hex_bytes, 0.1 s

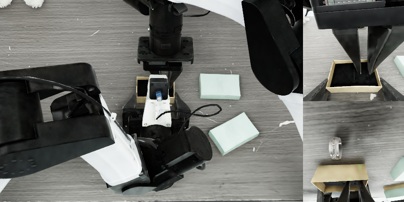R 38 699 406, 3 96 -28, 100 -4 -2, 16. L 19 711 374, -1 30 95, 100 2 0, 75. Camera 733, 1 89 46, 100 -2 0

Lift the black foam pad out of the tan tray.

7FF7FE81B800800800D6380080080080080080031C
